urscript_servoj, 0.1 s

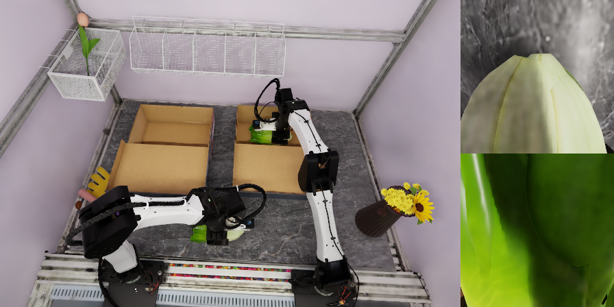R joints 13 154 149 -67 -1 -78, 568 -175 48, 30 8 -95, 95 0 31, 91. L joints -62 95 54 -38 -1 27, 147 27 32, 9 -17 -98, -100 -2 -9, 79. Camera -118 4 908, 55 1 -83, 5 -100 2
servoj([0.2227, 2.6811, 2.5998, -1.1680, -0.0132, -1.3600]) # right
rq_move(1) # right
servoj([-1.0830, 1.6495, 0.9387, -0.6572, -0.0212, 0.4712]) # left
rq_move(34) # left

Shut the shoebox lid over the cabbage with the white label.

servoj([0.2223, 2.6101, 2.5466, -1.1412, -0.0111, -1.3618]) # right
rq_move(0) # right
servoj([-1.0802, 1.6220, 0.9412, -0.6622, -0.0165, 0.4734]) # left
rq_move(65) # left
